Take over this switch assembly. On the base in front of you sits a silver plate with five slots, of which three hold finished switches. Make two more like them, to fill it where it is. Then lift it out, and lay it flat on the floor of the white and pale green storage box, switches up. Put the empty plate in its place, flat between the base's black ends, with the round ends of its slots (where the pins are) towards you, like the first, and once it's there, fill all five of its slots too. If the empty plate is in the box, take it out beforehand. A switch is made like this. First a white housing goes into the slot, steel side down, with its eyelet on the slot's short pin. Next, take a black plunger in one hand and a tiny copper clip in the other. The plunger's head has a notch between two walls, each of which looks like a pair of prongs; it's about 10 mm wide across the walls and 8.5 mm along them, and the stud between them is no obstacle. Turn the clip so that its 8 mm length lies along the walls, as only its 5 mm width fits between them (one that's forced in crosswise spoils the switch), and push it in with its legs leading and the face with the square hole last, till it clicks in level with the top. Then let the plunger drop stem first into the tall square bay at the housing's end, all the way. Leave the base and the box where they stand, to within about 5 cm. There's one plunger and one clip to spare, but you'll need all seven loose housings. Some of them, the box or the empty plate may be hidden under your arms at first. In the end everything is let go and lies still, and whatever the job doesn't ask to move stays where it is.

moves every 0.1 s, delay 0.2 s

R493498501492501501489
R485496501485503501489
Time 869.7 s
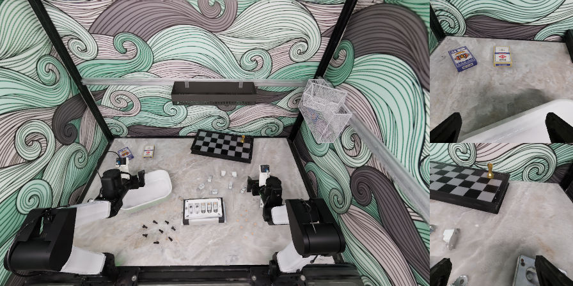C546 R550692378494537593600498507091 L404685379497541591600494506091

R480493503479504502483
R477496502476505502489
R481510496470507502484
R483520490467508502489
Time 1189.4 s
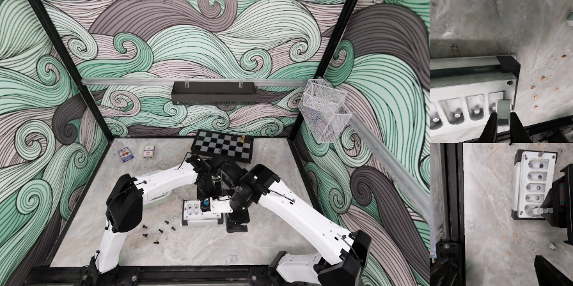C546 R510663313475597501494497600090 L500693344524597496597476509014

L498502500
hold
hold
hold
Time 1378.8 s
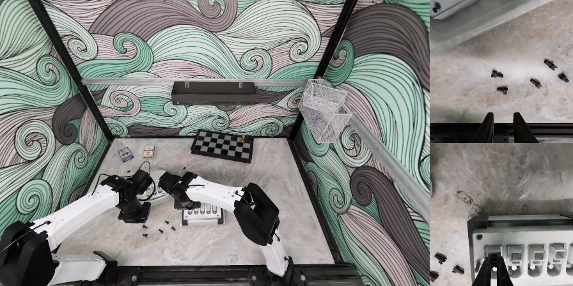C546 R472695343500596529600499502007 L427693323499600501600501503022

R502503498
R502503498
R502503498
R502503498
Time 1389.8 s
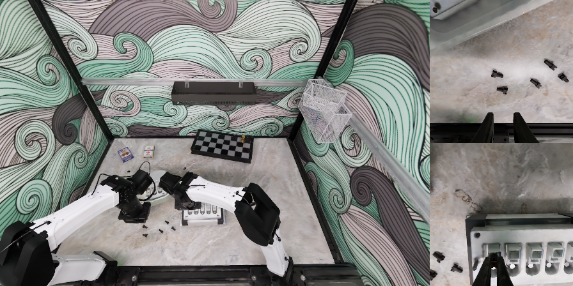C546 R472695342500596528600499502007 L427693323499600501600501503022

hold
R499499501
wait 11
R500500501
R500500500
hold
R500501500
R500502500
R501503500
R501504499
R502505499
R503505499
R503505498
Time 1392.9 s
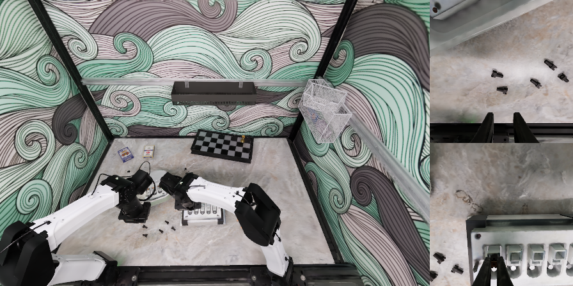C546 R472695342499596529600500502007 L427693323499600501600501503022

R501502499
R501502499
R501502499
R501502499
R501502499
R501502499
R501502499
R501502499
R501499500
R501496500
R501496500
R501496500
R501496500
R501496500
R501497500
R501497500
R501497500
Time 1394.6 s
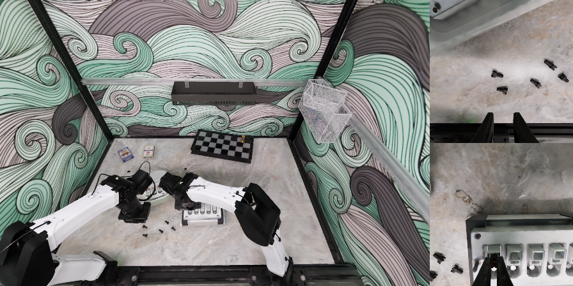C546 R472695342500596529600500502007 L427693323499600501600501503022

R501497500
R500498501
R500498501
hold
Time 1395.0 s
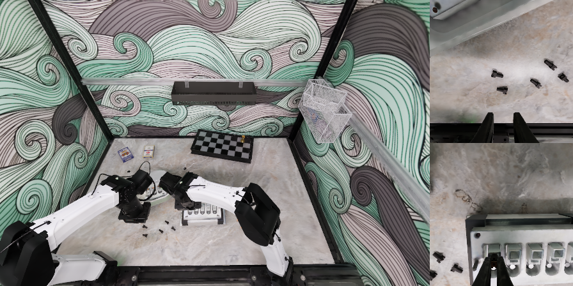C546 R472695342500596528600499502007 L427693323499600501600501503022

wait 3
R500499500
R500500500
R500500500
R500501500
R501502500
R501503500
R500504500
R500505500
R501505500
R501504500
R501504499
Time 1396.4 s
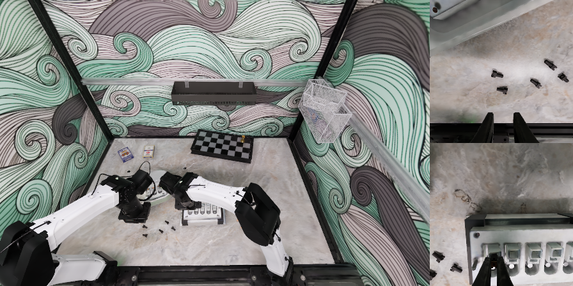C546 R472695342500596528600499502007 L427693323499600501600501503022

R501504499
R501504499
R502503499
R502503499
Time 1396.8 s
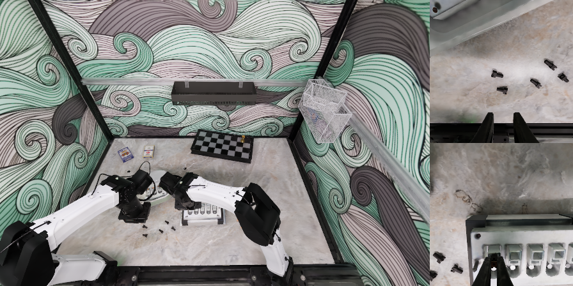C546 R472695342499596529600500502007 L427693323499600501600501503022

R502502499
R502501499
R502500499
R502500499
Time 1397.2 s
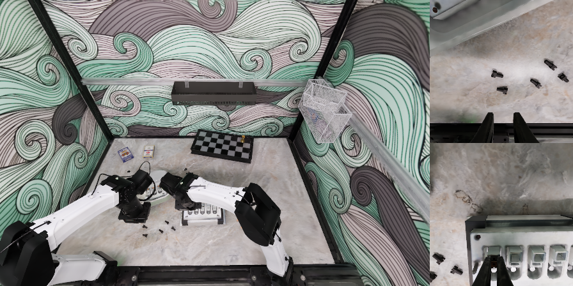C546 R472696342499596529600500502007 L427693323499600501600501503022

R502500499
R502500499
R502500499
R502500499
R502500499
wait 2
R501500500
R500500500
R500500500500500500514
R500500500500500500509
R499500500500500500506
R494498504
R495498503
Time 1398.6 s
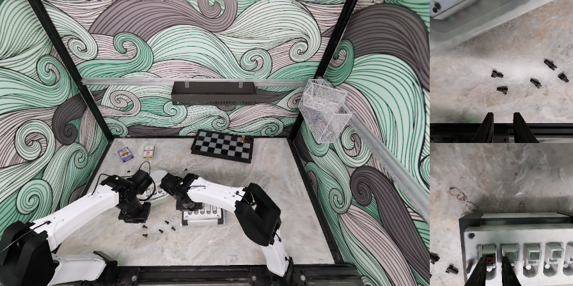C546 R473696342501596528600498502016 L427693323499600501600501503022

R495498503
R495498503
R494492503 L504498500501508498500
R492487502500499503500 L508496500502516496500
R505480500500495504500 L511495500503522494500
R516476498501490505500 L514495500504525493500
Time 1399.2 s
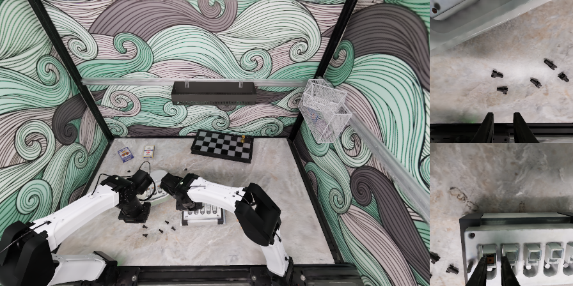C546 R474696341502596527600498502015 L427693323499600501600501498022

R528476495500487506500 L514495500505525493500
R530475493501485507500 L514497500504523493500
R528479493501483508500 L512499500504521494500
R527487492501482507500 L512500499503521494500
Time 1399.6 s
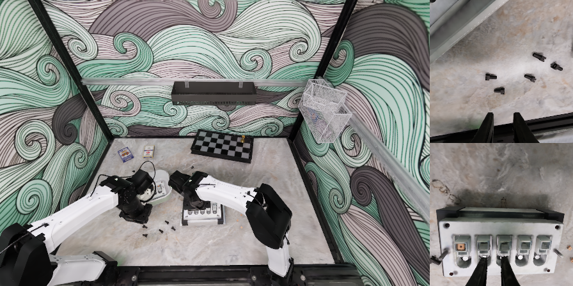C546 R487691339502597525599496511015 L430692324505600504597496475022

R526491492501482507500 L512501498503521494500
R526492493501481507500 L512501498503520494500
R525493494502481508500 L511502498503520494500
R525495495502481508500 L511503498503520494500
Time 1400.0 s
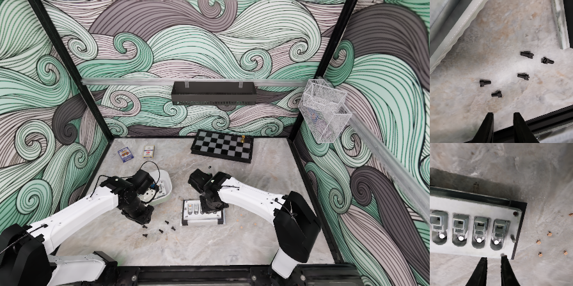C546 R501690336499598522597495523015 L433692323509600504591493460022

R524496495502481508500 L511503498503520494500
R524499496503480508500 L512503498503521494500
R524501497504479508500 L512503498504521493500
R523502498504479508500 L512503497503521493500
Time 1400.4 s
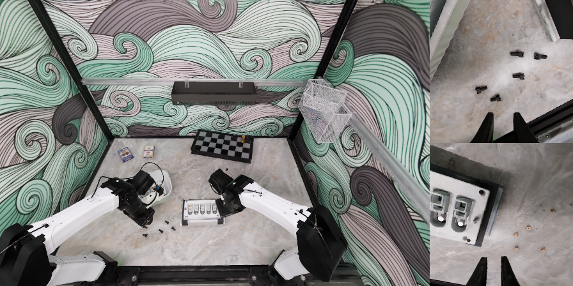C546 R515691333496598519593497535015 L435693323513599504583491444022

R522504502506479508500 L511504497503521493500
R521506505508478508500 L512503498503521493500
R520507507509478508500 L511504498503520494500
R517511508509478506500 L511505498503520494500
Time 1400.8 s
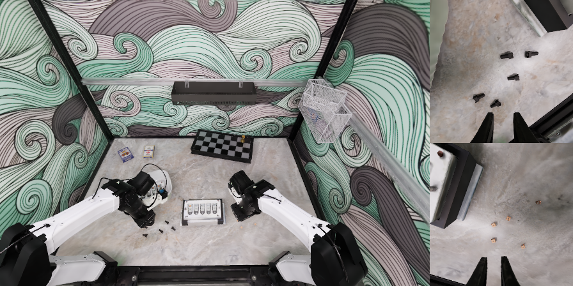C546 R529695330492598517588499547015 L437695322517598503571490430022

R516515510510478505500 L510506498503520494500
R516520510509478504500 L510507497502520494500
R508512512510482505500 L509505497501515495500
R501514509507483504500 L509506497501517494500
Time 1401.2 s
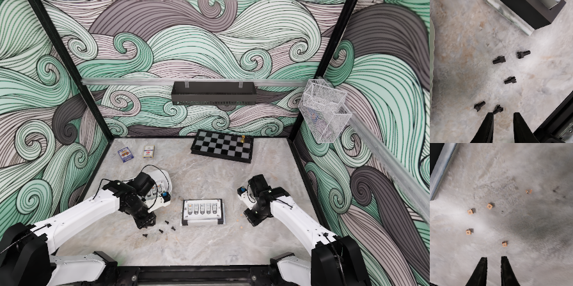C546 R540702328490598515581499559015 L438696322521598503557490418022

R497520504504484504500 L509508497501519494500
R497521501502487504500 L509508497501518494500
R495513504503490505500 L509509497502521494500
R491501511506493506500 L510509497502523493500
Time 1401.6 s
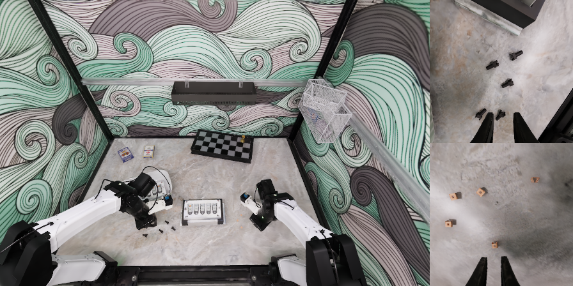C546 R544710325489599511573500569015 L440697321524597500543490410022

R489496514507495506500 L509511497502526493500
R489496512506497506500 L508512496502527493500
R490496511506498506500 L507512497502528493500
R490496511506498506500 L506511497502528492500
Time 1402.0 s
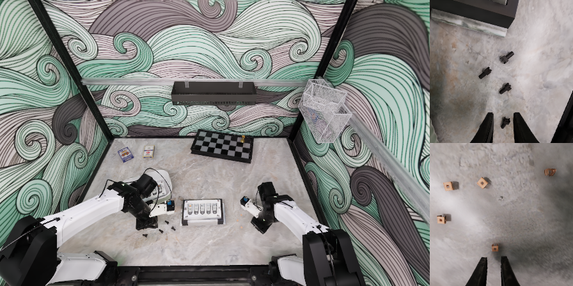C546 R544711326489599512570499572015 L441700321527596497522490403022

R491497509505498505500 L506511497502529492500
R494498506503499503500 L506511496502529492500
R496499503 L506511495502529491500
R498499501 L506512495502529491500
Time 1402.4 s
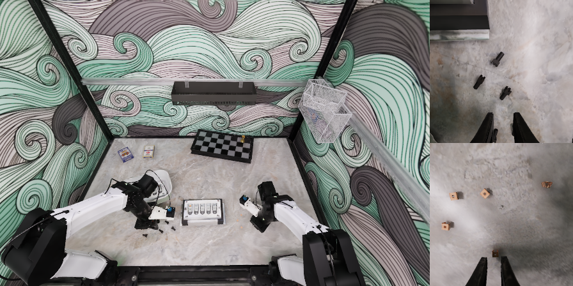C546 R542710328484598515569500573015 L441703320528595491496492400022

L506511495502528491500
L506510496502527491500
L505508496501521492500
L505508496501520492500
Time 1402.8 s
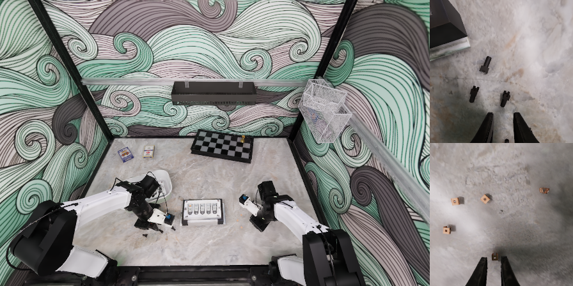C546 R542710328483597516569500573015 L441707320530594486469495405022

L505508495501521492500
L504507495500518492500
L504504495499513493500
L504501495499507494500
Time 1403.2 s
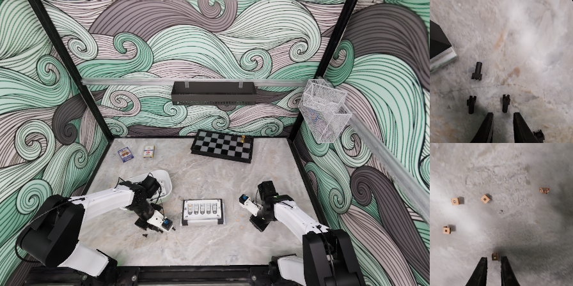C546 R542710328483597516569500573015 L441709320530594482452499413022

L504500495498504495500
L504500495498502496500
L504500495497501497500
L503500495497501497500
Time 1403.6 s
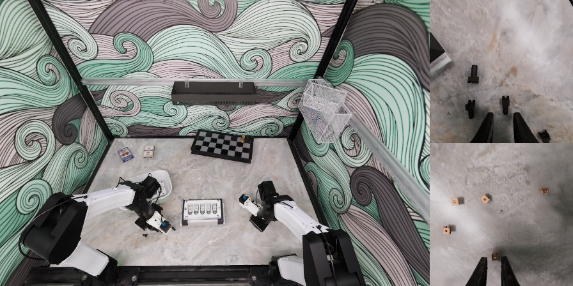C546 R542710328483597516569500573015 L441710320532593481446501416022

L502501496
L500501497
L500501498
L499500498
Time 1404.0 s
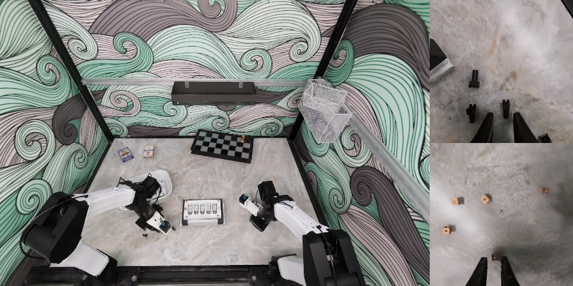C546 R542710328483597516569500572015 L442709319534592479446501416022

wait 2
R501502500501499500500 L499503499
R501505500 L498506499
R501505500 L499506500
R501508498500498500500 L499507502501499500500
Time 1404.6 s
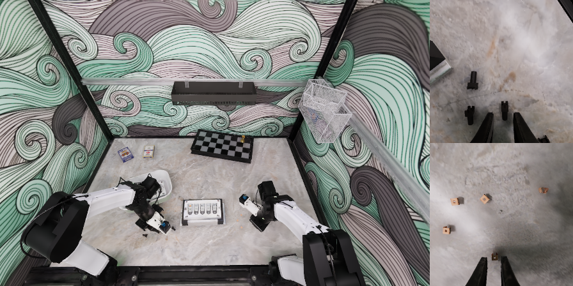C546 R542710329483597516569500572015 L442710318534591478446500416022

R502510498499497500500 L500507504
R501510497499497500500 L500506504
R501508497499497500500 L501504504
R501505498 L501502504
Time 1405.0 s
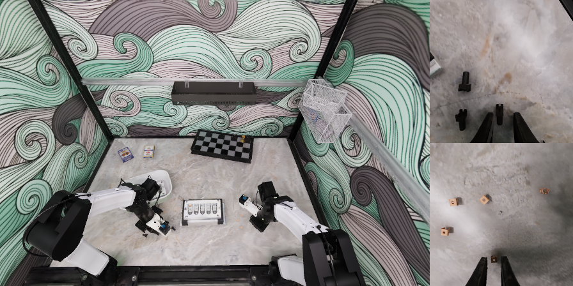C546 R542711328483597516568499573015 L442712317534591477446499416022

R501505498 L501501504
R501505498 L501501503
R501505497 L501500503
R500504497 L501500503
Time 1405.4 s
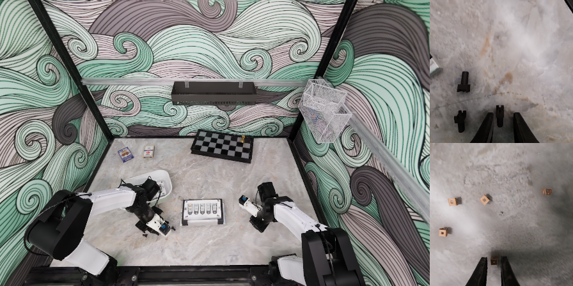C546 R542712329483597517567499574015 L442713318534591478446500416022

R500502498 L500500502
hold
hold
hold
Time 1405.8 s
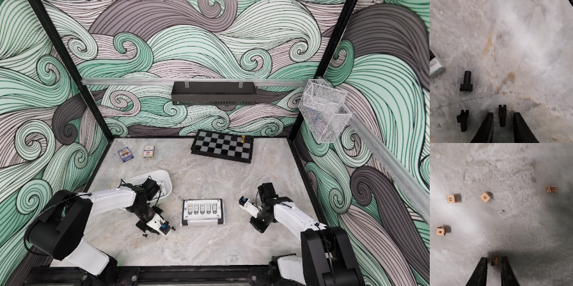C546 R542713328484597516567499574015 L442713318534591479446501416022

hold
R498498500 L500500500500499500478
R497497500 L500500500500499500478
R498497500 L500500500500499500493
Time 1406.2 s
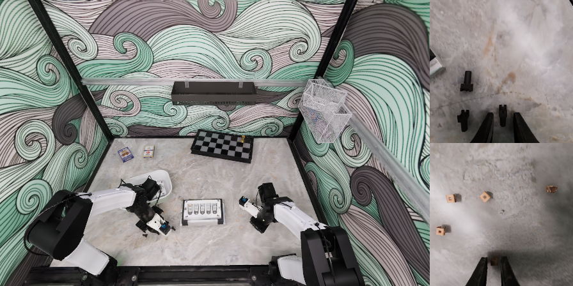C546 R542713328483597516567500575015 L442713318535591479446501416007

R498497501 L500500500500499500494
R498498502 L500500500500500500494
R498499502 L500500500500500500494
R498500502
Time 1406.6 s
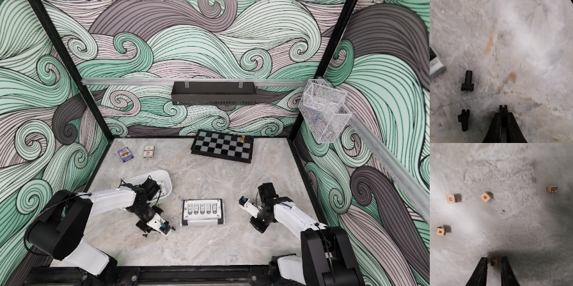C546 R542713328483597515567500575015 L442713319535591479447501416007

R499501501
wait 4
R499500500500501500484
R500500500500501500484
R500500500500501500495
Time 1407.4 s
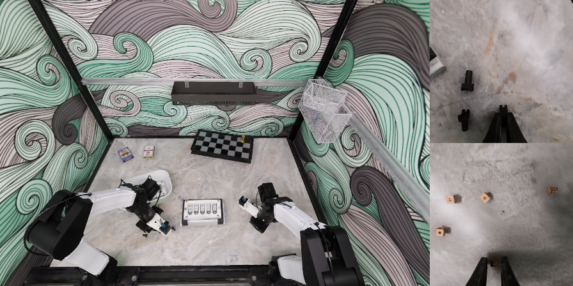C546 R542713328483597516567500574005 L442713319535591479447501416007

R500500499500500500495
R500500500500500500495
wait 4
R498497489495500501495 L499496501
R496493479490499503495 L499492501
R493480484486504507495 L504480506506494500494
R490468492483508510495 L510468511512489499494
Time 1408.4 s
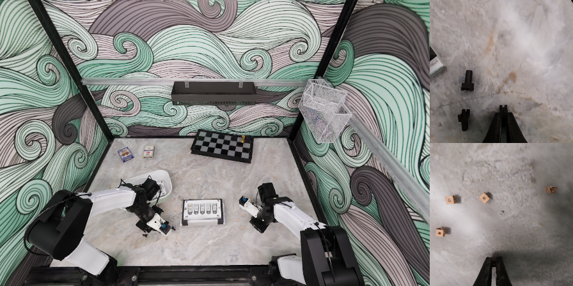C546 R542713327483598514567502574005 L442713319535591479447501415007

R488458506483513512495 L516459518517484497494
R488458508481515514495 L520458520519481497494
R487462504479516514495 L523463522517478497494
R486463503478516515495 L526464526518477496494
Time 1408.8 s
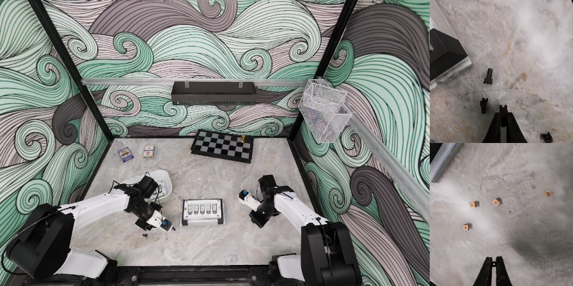C546 R538702330474596503572518567005 L445703322538592496457514411007

R484464505478516515495 L530464530519475495494
R483464508478517515495 L533461534521474494494
R481465511477517515495 L536460538523473492494
R480466513477517515495 L536459540524473491494
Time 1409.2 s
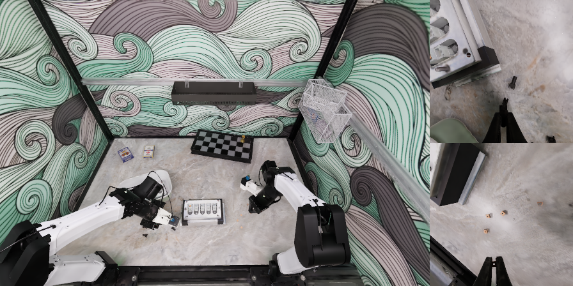C546 R534692335461592491578538550005 L453696325537592515473526407007

R480468515478517516495 L537460540524472490494
R479469515478517516495 L538459540524473489494
R478470517478517516495 L540462539523473489494
R477471520478517516495 L539464538523473489494
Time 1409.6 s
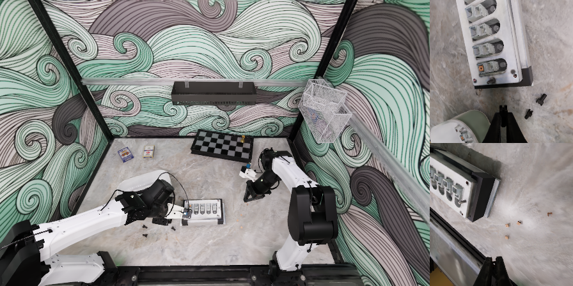C546 R528683343447583481578556529005 L463689333534585539493544410007

R476473521478517516495 L540465536523474488494
R475475522478517517495 L540465535524474488494
R473477524479516517495 L540465535524474488494
R472478526481516517495 L540465534524474488494
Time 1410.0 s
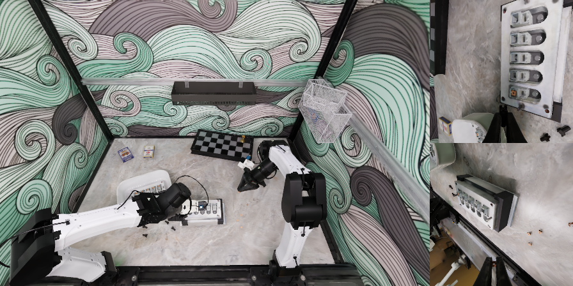C546 R521677352433571477572569506005 L474686340527577558511558419007

R473484522480515514495 L539466533524475488494
R472489516478514511495 L538467531524475488494
R469493509478513511495 L536470528523477489494
R470495505480513511495 L532472524522479489494
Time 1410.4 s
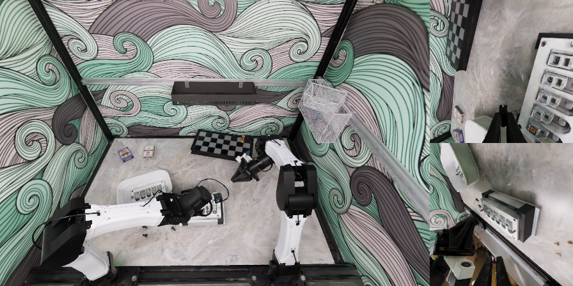C546 R514674360422558477562577483005 L486683348515564575527570434007

R474495504484511511495 L525474519519482490494
R483496503489508508495 L521475515515486490494
R491495503494505506495 L519477512513489490494
R495496502497503504495 L518479509511491491494
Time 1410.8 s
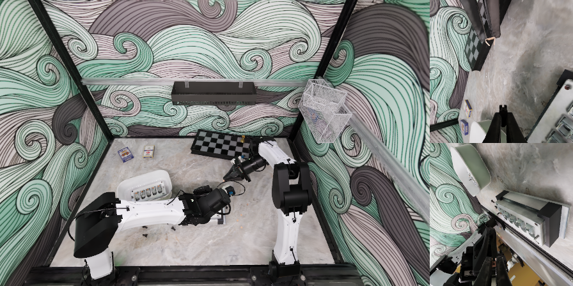C546 R507674361415548477553576463005 L494681354506553585538577449007

R497497500498501503495 L516483507509493492494
R497497499 L516484506508494493494
R498496499 L514485505507495494494
R498497499 L514485505507495494494
